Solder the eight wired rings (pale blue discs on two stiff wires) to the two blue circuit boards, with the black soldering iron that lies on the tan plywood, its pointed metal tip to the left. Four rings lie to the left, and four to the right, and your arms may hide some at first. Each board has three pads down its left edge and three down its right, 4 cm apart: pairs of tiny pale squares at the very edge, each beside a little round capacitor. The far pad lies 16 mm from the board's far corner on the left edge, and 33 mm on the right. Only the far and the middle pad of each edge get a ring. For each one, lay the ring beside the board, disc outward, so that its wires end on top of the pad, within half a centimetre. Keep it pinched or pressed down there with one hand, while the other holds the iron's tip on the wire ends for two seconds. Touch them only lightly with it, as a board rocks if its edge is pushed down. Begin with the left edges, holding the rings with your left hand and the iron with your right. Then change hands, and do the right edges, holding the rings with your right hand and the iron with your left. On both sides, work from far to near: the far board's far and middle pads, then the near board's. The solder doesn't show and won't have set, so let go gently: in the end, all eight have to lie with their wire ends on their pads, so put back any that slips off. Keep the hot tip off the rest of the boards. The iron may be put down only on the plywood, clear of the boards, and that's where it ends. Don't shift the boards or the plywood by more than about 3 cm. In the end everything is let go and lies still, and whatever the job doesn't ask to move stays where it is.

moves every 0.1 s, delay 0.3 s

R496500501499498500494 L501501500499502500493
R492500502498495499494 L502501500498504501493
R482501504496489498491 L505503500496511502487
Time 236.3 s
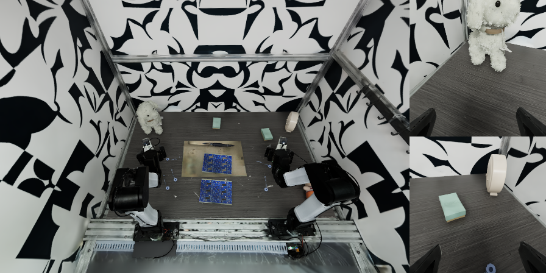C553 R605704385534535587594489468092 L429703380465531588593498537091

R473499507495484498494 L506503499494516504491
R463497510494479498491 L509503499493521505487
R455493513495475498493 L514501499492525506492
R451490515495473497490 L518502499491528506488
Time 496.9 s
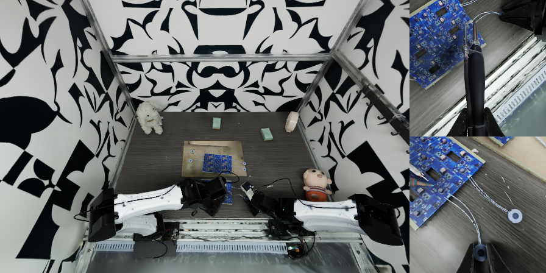C553 R553725317461579547577500564016 L514698300537593509575476438017

hold
hold
hold
hold
hold
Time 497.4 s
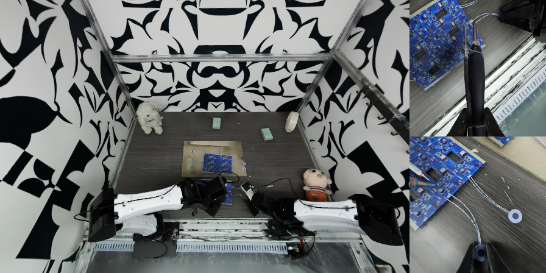C553 R553725317461579547577500564016 L515697300537592509575476438017

R499499500500500500514 L499501506501502500490
R499499500500500500513 L499502512502504499490
R499499500500500500508 L499503526504507497490
L499506536505511496490
L499508533505512497490
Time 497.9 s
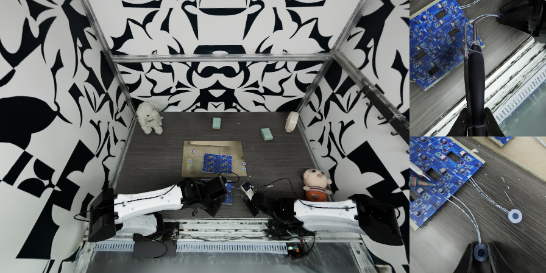C553 R553725317461579547577500564024 L515697301538592509575476438017

R499498500 L500511533505515498490
R500497500 L501514532505518498490
R499496500 L501514536506518497490
R498490501 L502511539507519496490
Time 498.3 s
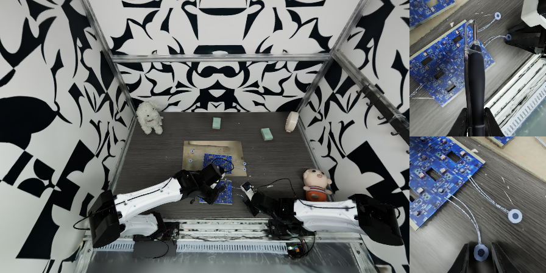C553 R553725317461579547577500564028 L514696313543589513572476435017

R498485501 L504508539507520494490
R497481501 L506506540507520494490
R501480501 L507505541508520493490
R505482502 L507505541508520492490
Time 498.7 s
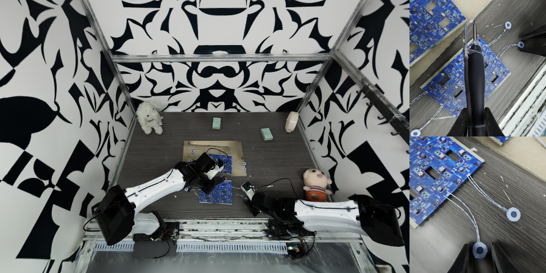C553 R554724317462579547577500564028 L512700326545588513564478427017

R508483502 L506505540507520492490
R516486506498498497500 L506505540507520492490
R522488509497496496500 L507505539507520492490
R527490511497494496500 L507506537507520492490
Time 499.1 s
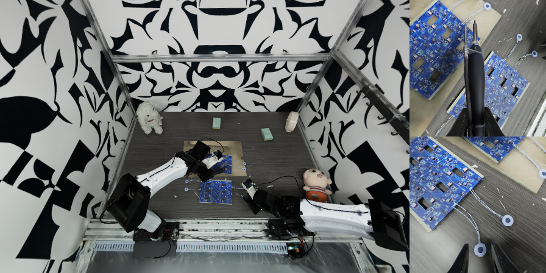C553 R553717318460578548578501563028 L512702341551585512553480418017

R529491510497490495505 L505507537507519492490
R530491510496487495505 L505508537506519492490
R529491510496485496500 L504508536506519492490
R525489509496483497500 L504508536505519492490
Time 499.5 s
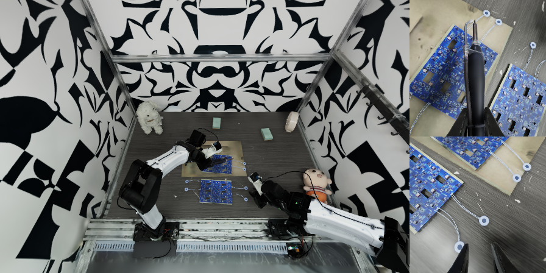C553 R561712324462579549580501560029 L512704356557582511541484410017

R522490507496481498500 L503509533504519492490
R519490507497480499500 L502511531503518493490
R513490505498481500500 L502513528502518493490
R507491503499483501500 L501515527501518493490
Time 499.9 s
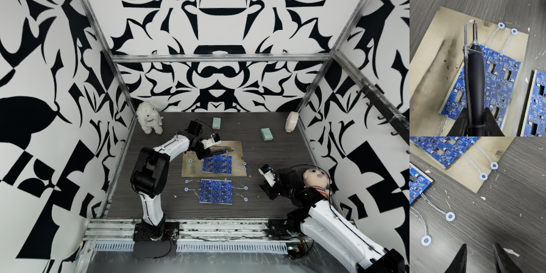C553 R575709331466581547580499559033 L512705373562577511528492404017

R503491503500485501500 L501515526500518493490
R499493501500488502500 L500518522499516493490
R497495499501491502500 L500519515498515493490
R494497497500493503500 L501520507496513494490
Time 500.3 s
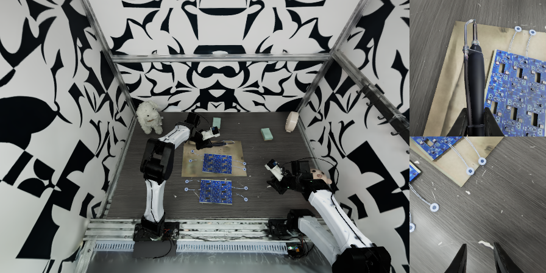C553 R583707334465584541575499566033 L512706389567574510515500401016

R494497497500495503500 L502517497495510495490
R495497498500497503500 L502518491494508495490
R495497498500498503500 L502520488493507496490
R496497499 L502519489493505496490
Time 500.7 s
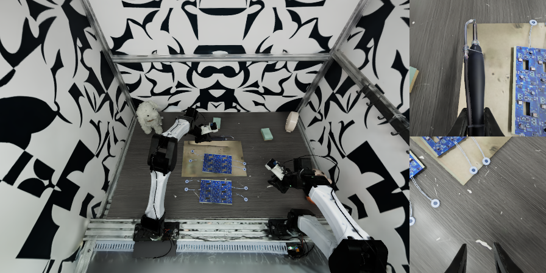C553 R584707335462584538570499571033 L512709400570571507504505400016

R498497500 L501521490492504496490
R499498500 L500521488492503496490
L500520489492503496490
L501521489493503496490
